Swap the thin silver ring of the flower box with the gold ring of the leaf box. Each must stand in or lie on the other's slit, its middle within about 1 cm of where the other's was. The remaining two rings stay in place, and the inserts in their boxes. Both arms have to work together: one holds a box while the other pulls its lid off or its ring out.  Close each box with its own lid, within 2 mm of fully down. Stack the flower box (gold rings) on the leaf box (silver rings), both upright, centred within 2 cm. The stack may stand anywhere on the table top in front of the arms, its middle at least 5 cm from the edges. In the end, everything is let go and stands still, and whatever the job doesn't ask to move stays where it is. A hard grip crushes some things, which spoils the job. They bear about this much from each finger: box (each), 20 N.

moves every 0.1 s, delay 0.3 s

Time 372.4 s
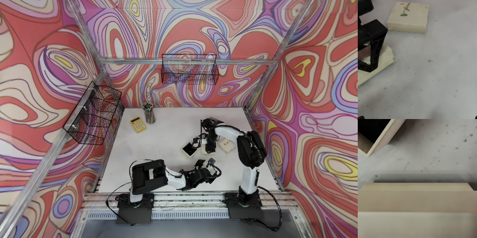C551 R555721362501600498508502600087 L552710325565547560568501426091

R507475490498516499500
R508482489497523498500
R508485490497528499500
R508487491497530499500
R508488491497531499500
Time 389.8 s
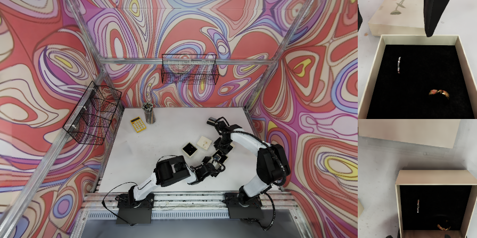C551 R570710348499600499567500426042 L566726338567542561567501426082

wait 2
R501508500500500500495
R502514501500500500495
R501513501500500500491
R500513503500500500491
R499514503500499500491
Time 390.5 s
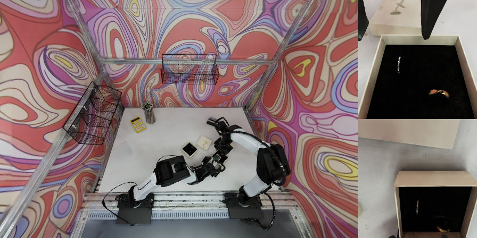C551 R571712347499600499567500426037 L566726338567542561567501426082

R499516502499499500491
R500516501499499500491
R499511502499499500491
R499510502499499500494
R499511501
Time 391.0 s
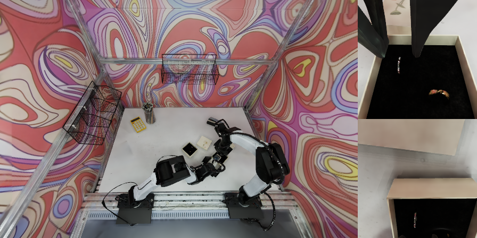C551 R571716347499600499567500425021 L566726338567542561567501426082

R499513500
R499512499
R499509500
R499506501
R499504500
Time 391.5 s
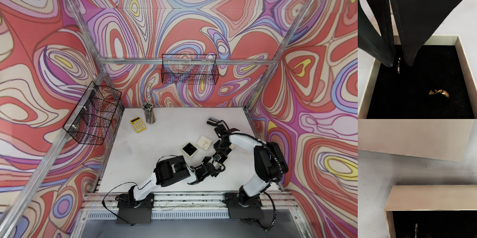C551 R571719348499600499567500425014 L566726338567542561567501426082

R500504499
R500504499
R500504499
R499502499
hold
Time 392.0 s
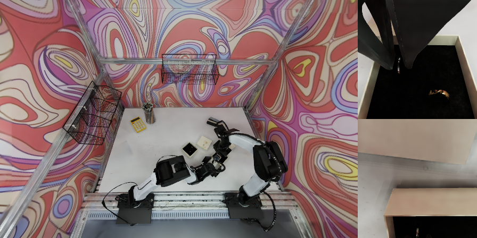C551 R571720348499600499567500425014 L566726338567542561567501426082

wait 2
R499500500500500500495
R499500500500500500495
R499500500500500500495
R500500500500500500495
hold
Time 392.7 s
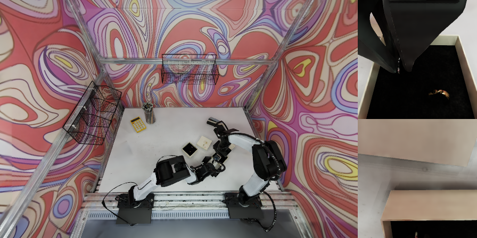C551 R571721348500600498567499426009 L566726338567542561567501426082

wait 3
R500496500
R500493500
R500483500
R500474500
R491465503
R483459504501499501500
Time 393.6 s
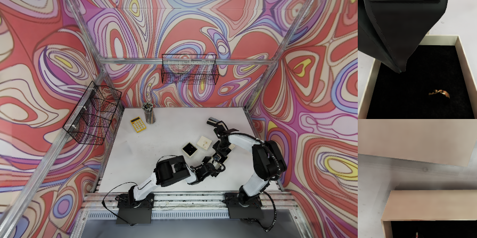C551 R571721348500600498567499426001 L566726338567542561567501426082

R470467504502498501500
R462479503501498500500
R461490501
R460497504498500499500
R460499506
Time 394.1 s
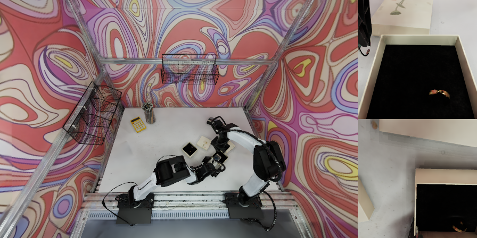C551 R565711351499600500570500428001 L566726338567542561567501426082

R459497507500501500500
R458496507500500500500
R458496507
R458497507499500500500
R459497506499500500500
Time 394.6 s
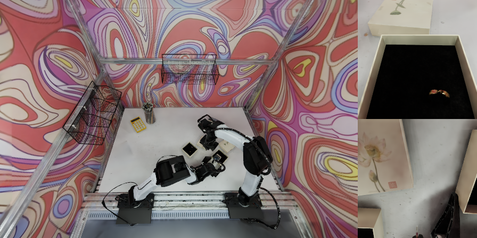C551 R548710353500600499574499432001 L566726338567542561567501426082

R459497504499500499500
R462497503499500499500
R473497501
R480498500
R484497500498502499500
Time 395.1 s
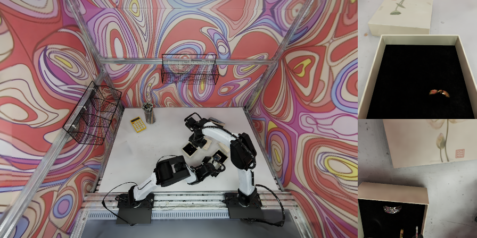C551 R530710357499600500577500436001 L566726338567542561567501426082

R482498500
R483498499499500499500
R486499497
R489498498
R491498499
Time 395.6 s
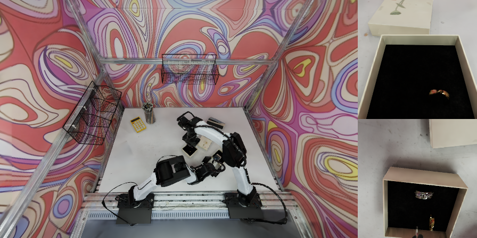C551 R521710359499600500577500437001 L566726338567542561567501426082

R491498499
R490499499499501499500
R491499498
R494499497
R497499497
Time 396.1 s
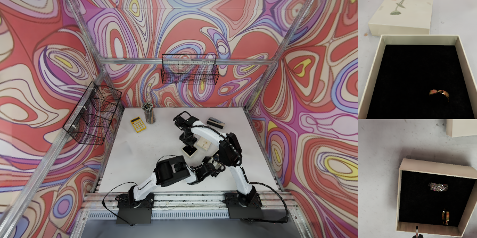C551 R516710360500600499578500437001 L566726338567542561567501426082

R499499497
R498498498
R498499498
R498499498
R498499498
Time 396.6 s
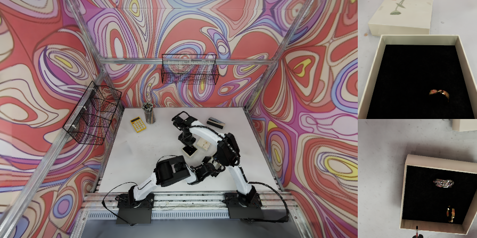C551 R515710360500600499578499438001 L566726338567542561567501426082

hold
hold
hold
hold
hold
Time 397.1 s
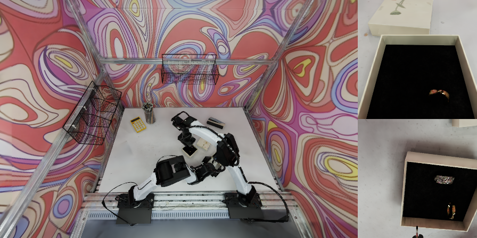C551 R514710359501600499577499437001 L566726338567542561567501426082

R501508501
R501515502
R501515502
R502518501
R501517502
R501517502
R500514503
